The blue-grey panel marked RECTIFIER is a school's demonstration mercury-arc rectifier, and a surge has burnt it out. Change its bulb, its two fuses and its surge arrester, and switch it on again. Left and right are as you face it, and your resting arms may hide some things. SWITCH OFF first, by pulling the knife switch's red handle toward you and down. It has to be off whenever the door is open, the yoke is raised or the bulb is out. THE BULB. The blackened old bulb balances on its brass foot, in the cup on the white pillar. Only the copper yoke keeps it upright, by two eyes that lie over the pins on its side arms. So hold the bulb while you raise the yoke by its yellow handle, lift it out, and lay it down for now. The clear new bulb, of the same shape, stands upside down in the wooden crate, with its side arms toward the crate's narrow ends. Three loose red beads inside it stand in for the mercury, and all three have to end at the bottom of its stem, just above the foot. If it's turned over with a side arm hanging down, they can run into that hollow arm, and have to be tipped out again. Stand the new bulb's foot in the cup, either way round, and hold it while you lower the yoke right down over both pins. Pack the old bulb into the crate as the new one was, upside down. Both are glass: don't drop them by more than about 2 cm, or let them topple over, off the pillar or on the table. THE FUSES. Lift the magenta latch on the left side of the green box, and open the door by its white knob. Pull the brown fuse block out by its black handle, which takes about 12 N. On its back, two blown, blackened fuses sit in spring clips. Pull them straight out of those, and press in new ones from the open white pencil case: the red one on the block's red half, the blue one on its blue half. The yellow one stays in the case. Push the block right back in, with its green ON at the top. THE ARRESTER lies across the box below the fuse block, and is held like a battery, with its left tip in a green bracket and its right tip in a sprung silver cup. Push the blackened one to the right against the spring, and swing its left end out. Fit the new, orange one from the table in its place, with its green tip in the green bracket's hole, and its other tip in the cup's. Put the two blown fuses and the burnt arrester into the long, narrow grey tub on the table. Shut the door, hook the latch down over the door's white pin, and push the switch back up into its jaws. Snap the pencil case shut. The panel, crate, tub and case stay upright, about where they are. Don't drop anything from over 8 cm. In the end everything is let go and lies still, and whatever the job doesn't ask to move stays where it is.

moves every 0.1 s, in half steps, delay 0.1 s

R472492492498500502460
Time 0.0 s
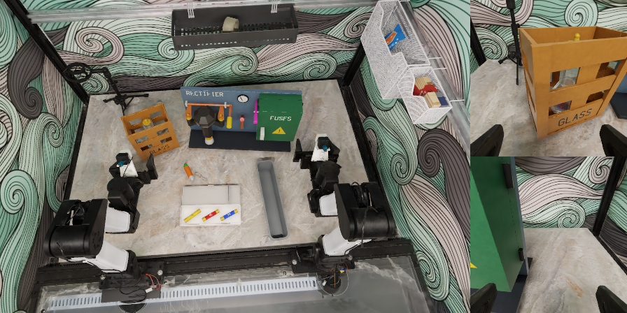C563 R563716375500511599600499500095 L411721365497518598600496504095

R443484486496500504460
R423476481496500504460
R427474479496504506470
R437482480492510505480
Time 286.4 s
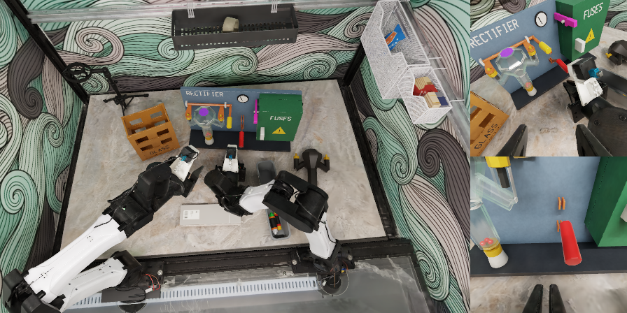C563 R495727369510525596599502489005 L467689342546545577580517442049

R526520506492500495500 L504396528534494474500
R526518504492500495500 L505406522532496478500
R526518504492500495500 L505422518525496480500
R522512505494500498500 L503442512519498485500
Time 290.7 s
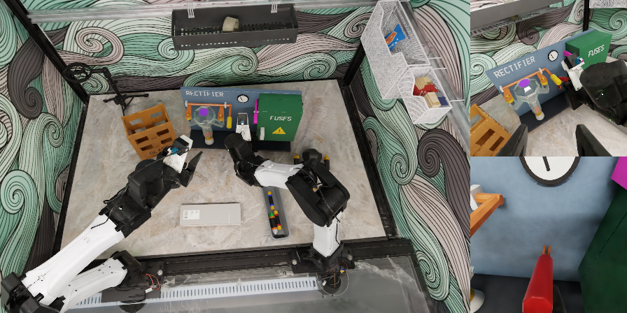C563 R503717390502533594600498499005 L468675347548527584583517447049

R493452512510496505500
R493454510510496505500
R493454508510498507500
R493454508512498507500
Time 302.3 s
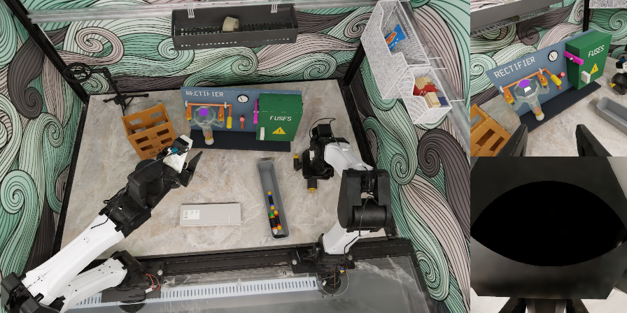C563 R566743351501600506600499494034 L468675347548527584583517447049

R500498500500500500492
R500500500500500500492
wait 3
R500476500
R500454500
R498432500
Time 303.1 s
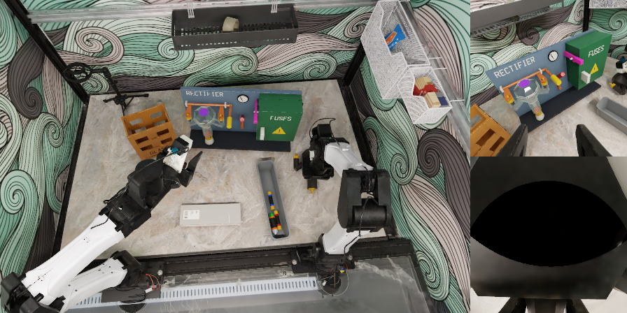C563 R566743351501600505600499495034 L468675347548527584583517447049

R496414506
R484408499506504506490
R475408488503506510490
R454420469499512518490
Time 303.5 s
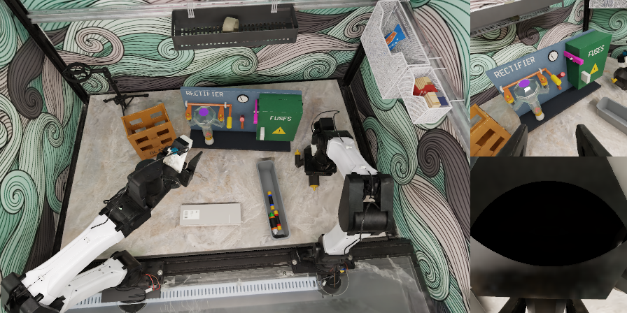C563 R566734351501600504600499494034 L468675347548527584583517447049

R435426456494518524490
R444444462495516520490
R440444462495520522490
R436444462494524526490
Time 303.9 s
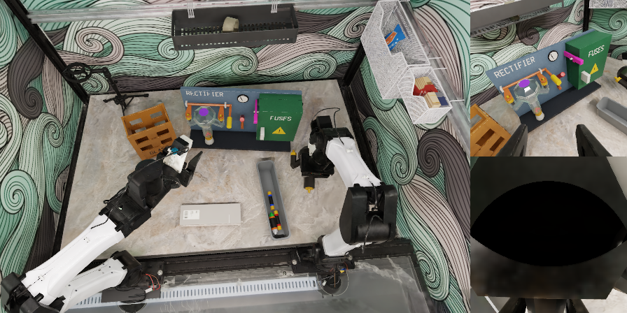C563 R559727345494600500599506490034 L468675347548527584583517447049

R440446468498522524490
R434442464498522526490
R428440461496524528490
R436446466496522524490
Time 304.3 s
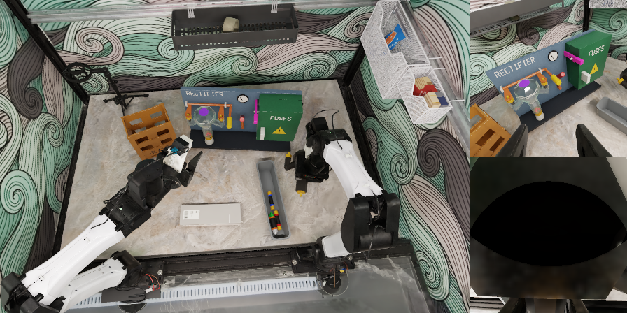C563 R551722340485599497597515482034 L468675347548527584583517447049

R432444461494522526490
R431442459494524528490
R438446466494522526490
R432444461494524528490
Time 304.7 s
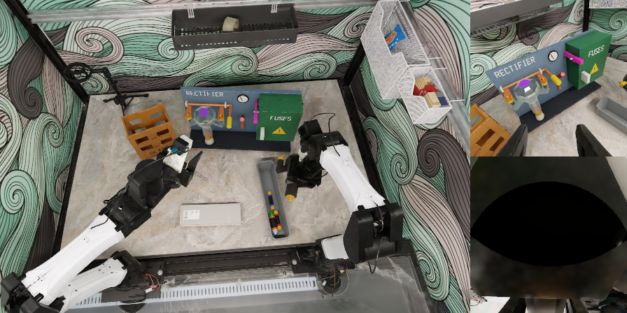C563 R541717334475597495594523474034 L468675347548527584583517447049

R429444459492526530490
R436448464494522528490
R430448467490524529490
R424450471486526531490
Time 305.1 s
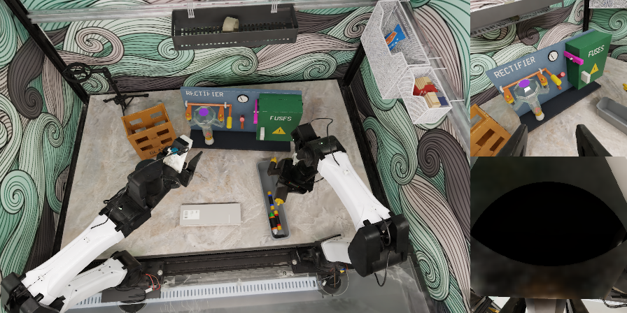C563 R533712329466594495589530467034 L468675347548527584583517447049

R409452482482526533490 L501516480506512502500
R402450497482526535490 L501530458514526505500
R398454521480528535490 L502546440520538507500
R395458539478526533490 L502556436521542511500
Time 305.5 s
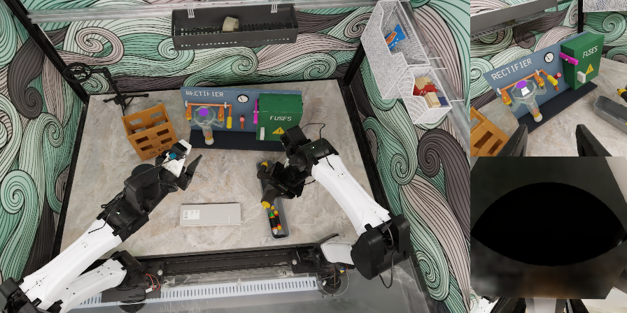C563 R521709324455589489581535453034 L467676343553523582580519443049

R419466537484520527490 L509540456517534509500
R421466541484518527490 L515538457517534509500
R419464543484518527490 L515538457520536507500
R423464541486514525490 L511540461516530507500
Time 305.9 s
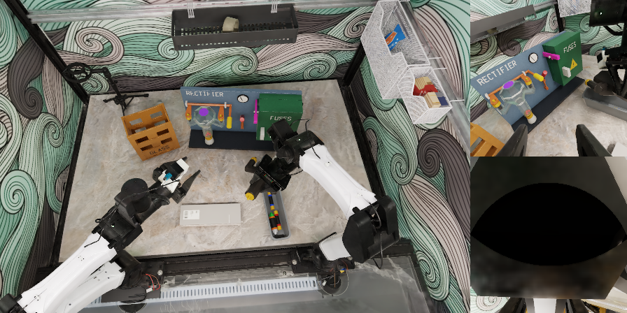C563 R511708330447583484573535441034 L467682335565518574569527433049

R417466543484514527490 L516542465514528507500
R415464542482516529490 L524538470512526507500
R423462537484514527490 L522538477510520507500
R426464535484512527490 L523538487506514504500
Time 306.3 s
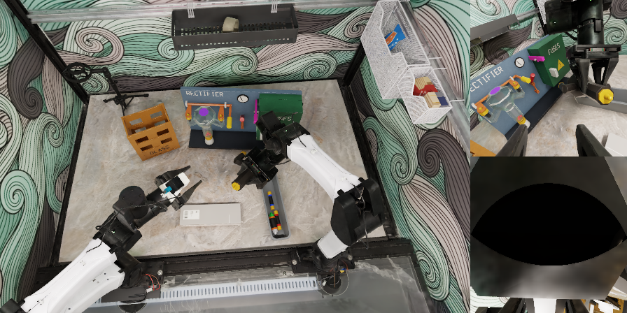C563 R501708336440578481566534433034 L469686331573515566560533427049

R432460530486510525490 L522534495504510502500
R436460530488510523490 L522536499500506502500
R440462526489508521490 L520536499
R451462519491506519490 L514528499
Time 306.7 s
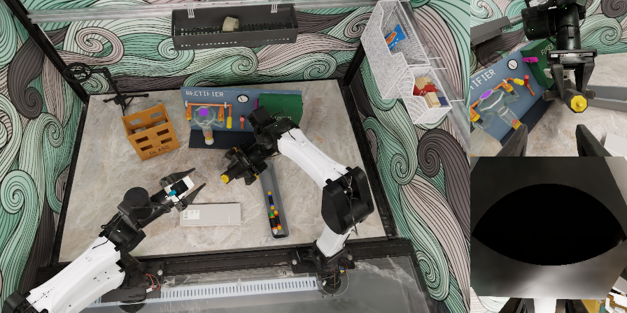C563 R493708341435573479560533427034 L472689330576513564556535425049

R463464512495504518490 L512530503
R474466504499502516490 L510534505
R478466503499500514490 L512538505
R480468501501500514490 L512538505
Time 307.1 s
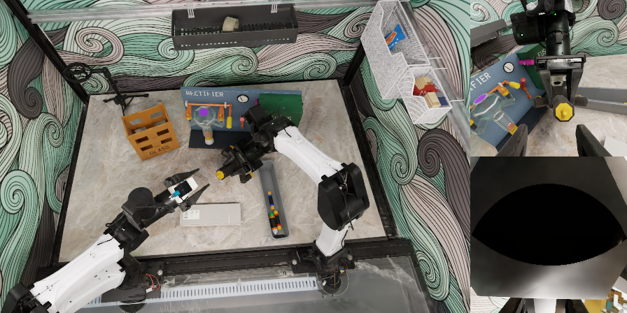C563 R490707343432570479557532424034 L474690330577512562555536425049

R482468499501498514490 L512536507
R482468501501498512490 L510536507
R484472499501498510490 L506532504
R488476501501498508490 L500528502
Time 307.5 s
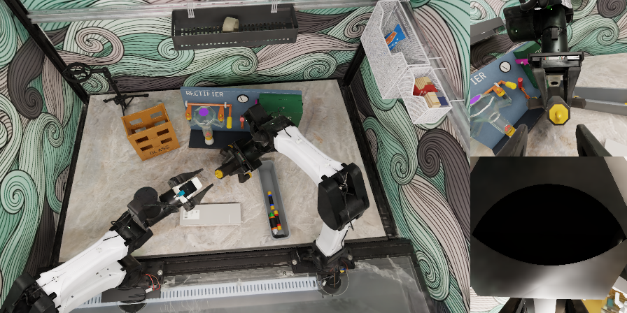C563 R489706343430568478556533424034 L476692331577513562555536425049

R494486500 L498526500
R500492500 L498528500
L496530500496500504500
L498532498496500506500
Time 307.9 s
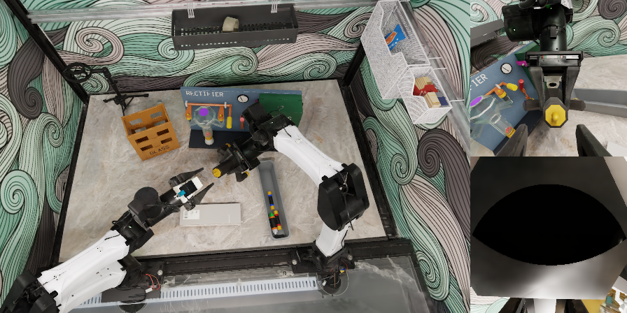C563 R487704343429566478556535425034 L477691332577511563555536425049

L498528498496500506500
L500516498
L498506500
L500504500
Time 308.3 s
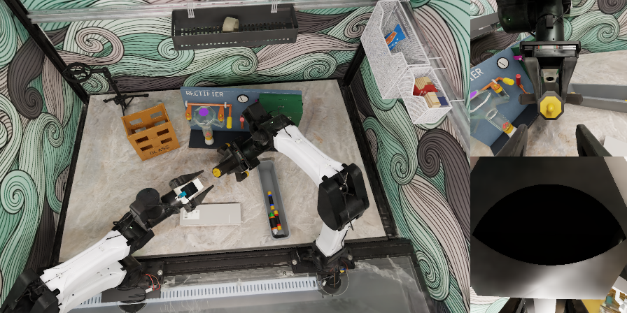C563 R487704343428566478556535425034 L476695331577514562555536424049

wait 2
L507506509
L517508517
L525506522500500498500
L526492524504502494500
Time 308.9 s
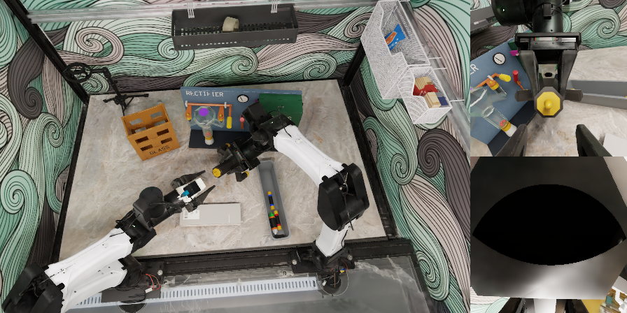C563 R487704343428566478556535425034 L478699333576518562554535424049

L527474522509502491500
L526462524511500491500
L521456517511500491500
L521454517511500491500
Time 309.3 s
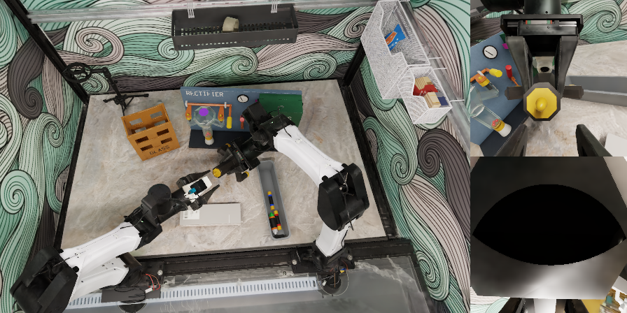C563 R487704343429566478556535425034 L481702335576520561553535423049

L519460517509500491500
L519468517507500492500
L521470517507500492500
L521468517507500492500
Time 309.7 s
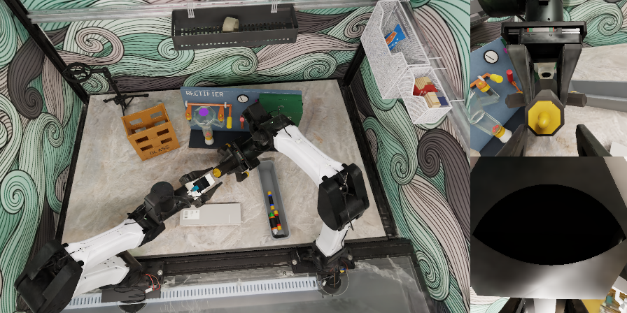C563 R487703343429566478556535425034 L483701337577518562553535423049

L521466517507500492500
L515466513507500492500
L511466511507500492500
L509468509507500492500
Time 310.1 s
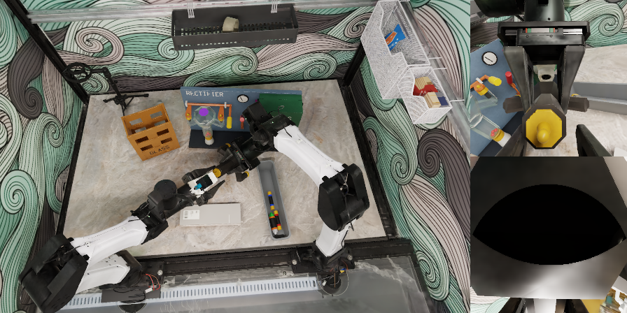C563 R487703343428566478556535425034 L484701338577518562553535423049

L510470507507500492500
L508470507506500494500
L508470507504500494500
L506476506504500494500
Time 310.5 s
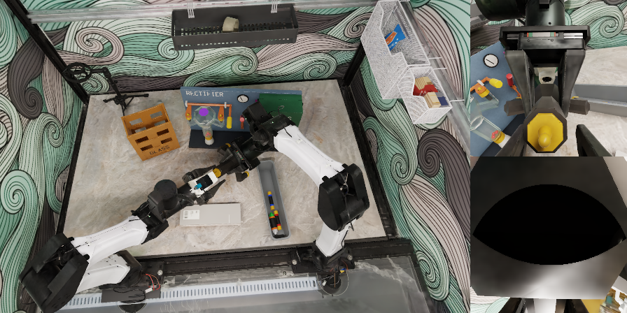C563 R487703343428566478556535425034 L485700338577516562554536424049

L504484504
L502496500500500498492
L500500500498500500492
L500502500498500500484
